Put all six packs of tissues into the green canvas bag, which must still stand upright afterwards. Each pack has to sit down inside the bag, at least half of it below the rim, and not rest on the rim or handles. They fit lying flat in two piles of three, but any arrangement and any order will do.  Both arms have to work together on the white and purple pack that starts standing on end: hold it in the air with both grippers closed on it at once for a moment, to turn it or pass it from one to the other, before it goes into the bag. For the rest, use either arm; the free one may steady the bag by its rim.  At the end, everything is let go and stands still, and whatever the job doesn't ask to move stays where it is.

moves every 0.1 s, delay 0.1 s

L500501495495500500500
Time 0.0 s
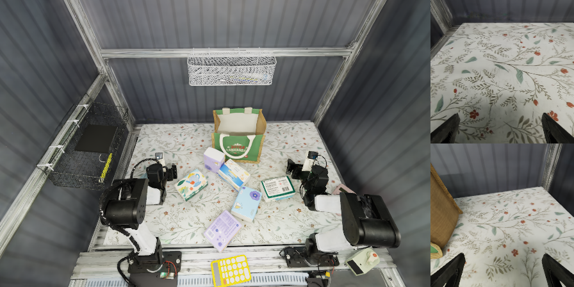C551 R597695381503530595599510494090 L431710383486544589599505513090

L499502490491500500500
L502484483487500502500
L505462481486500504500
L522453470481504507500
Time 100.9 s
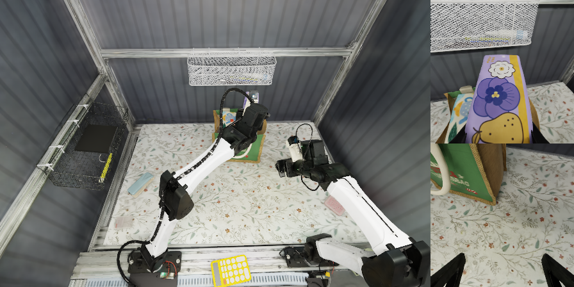C551 R572673363483576563597501525090 L533634402515526595599499484047

R499498500
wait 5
L499501504502497499490
L499504507503495498490
L502515515503492498490
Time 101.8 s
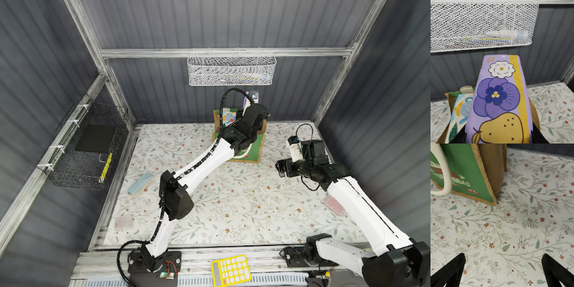C551 R572673363483575563597501525090 L532634402514525596599499486047

L505527521503490498490
L508540523502490499490
L509544522501491499490
L508540517499493498490
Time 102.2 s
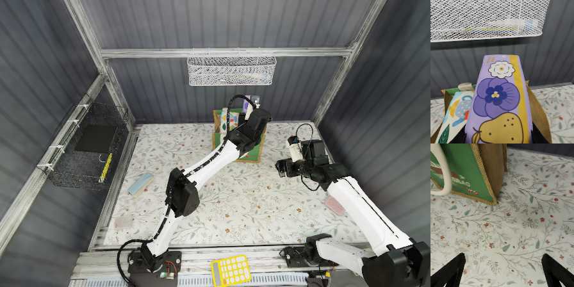C551 R572673363483575563597501525090 L535645408506525597600502493047

L508537513498494497490
L507529507497496497490
L507523503496497497490
L504516500496498497490
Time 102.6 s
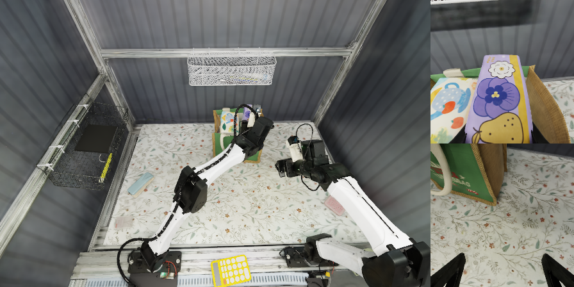C551 R572673363482575563597501525090 L537660412502530595600505497047

L504514498495499497490
L503511497496499498490
L503510498497500498490
L504507498
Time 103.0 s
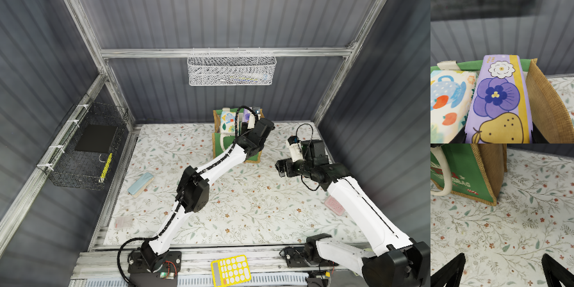C551 R572673363482575563597501525090 L538663412500533595600503498047

L503505498
L503505498
L504505498
L504505498499500499521
L503505498499500500521
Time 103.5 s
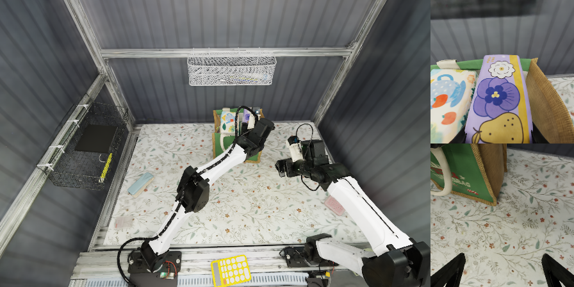C551 R572673363482575563597501525090 L538664412500533594600502499048

L503505498499501500519
L502505498
L501505499
L500505500
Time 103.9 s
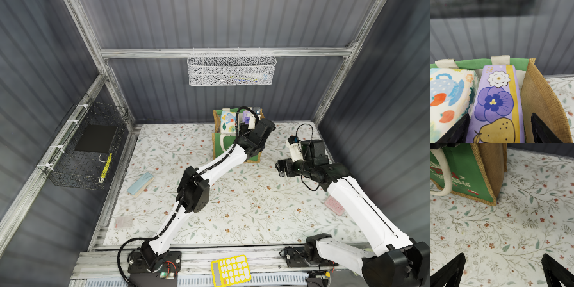C551 R572673363482575563597501525090 L539664411501533594600501498067

L498502497498500502500
L497500493498499502500
L497490485
L498479478498500502500
L489465470498502502500
L479452464499504501500
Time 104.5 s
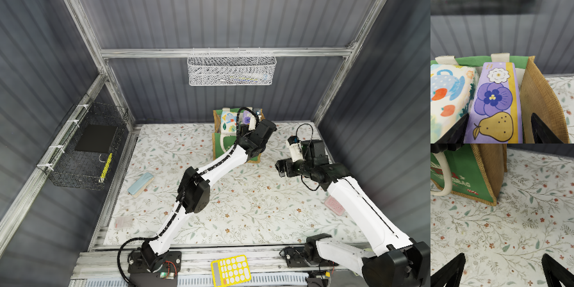C551 R572673363482575563597501525090 L539664409501534594600501499067

L463445460
L451439461503501496500
L450443459504500496500
L454450458504499496500
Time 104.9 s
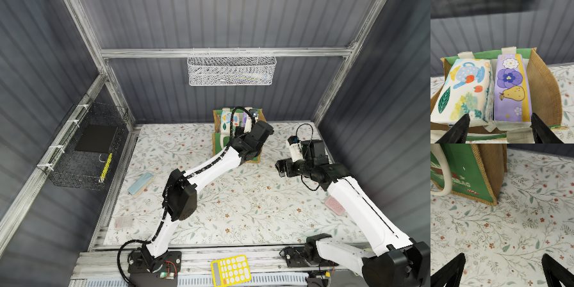C551 R572673363482575563597501525090 L530656397502539592600505496067

L466462467504499497500
L476471474503500498500
L485479484503499498500
L488485491
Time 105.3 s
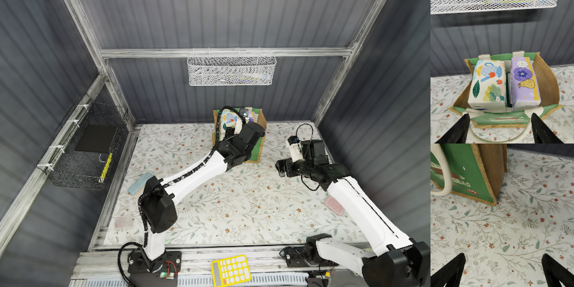C551 R572673363482575563597501525090 L522647387504537593600503495067

L489486494
L489485495502498499500
L489484495502498499500
L490484496502499498500
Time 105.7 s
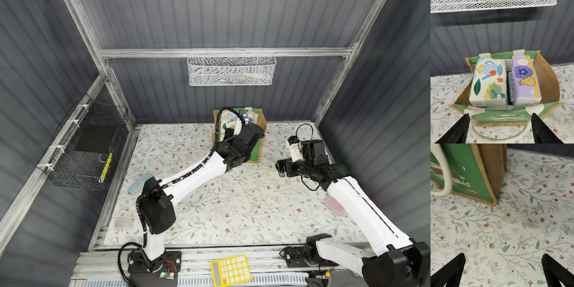C551 R572673363482575563597501525090 L521647386504537593600503495067

L492487497
L496494498
L499501501
L501505502
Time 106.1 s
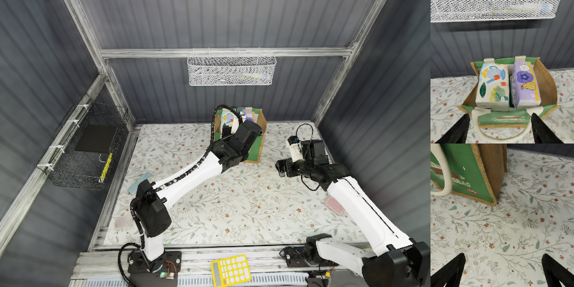C551 R572673363482575563597501525090 L519642385504535594600501495067

L501505502
L501505502
L502505502
L502505501
L502504501
L502504501
L502504501
L502504501
L502504501
L502503501
L502503501
L502503501
L502502500
L501500500
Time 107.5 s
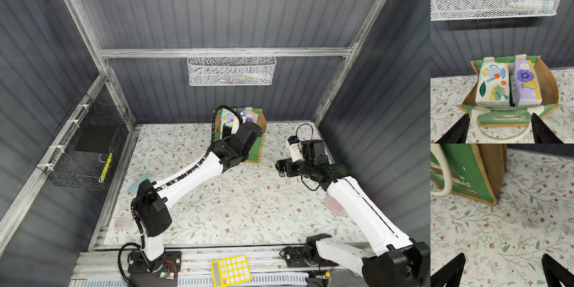C551 R572673363482575563597501525090 L519643385504536593600501496067

hold
hold
hold
hold
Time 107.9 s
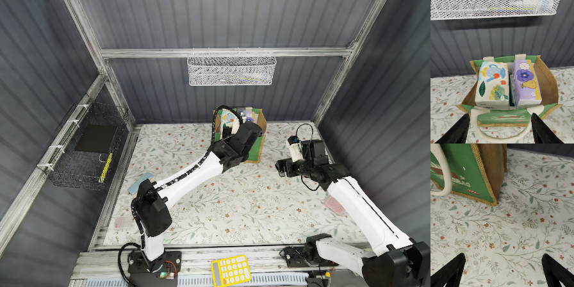C551 R572673363482575563597501525090 L519643385504536593600501495067

hold
hold
hold
hold
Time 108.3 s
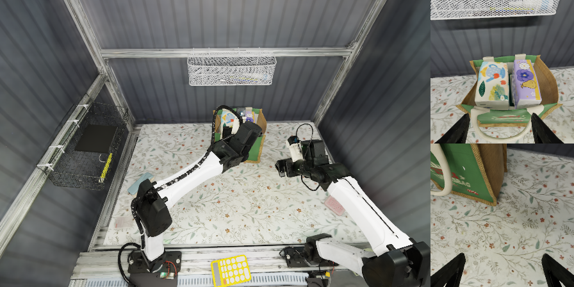C551 R572673363482575563597501525090 L519643385504536593600501495067

hold
hold
hold
hold
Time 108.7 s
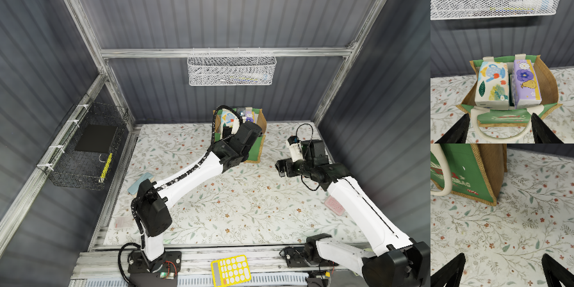C551 R572673363482575563597501525090 L519643385504536593600501495067

done
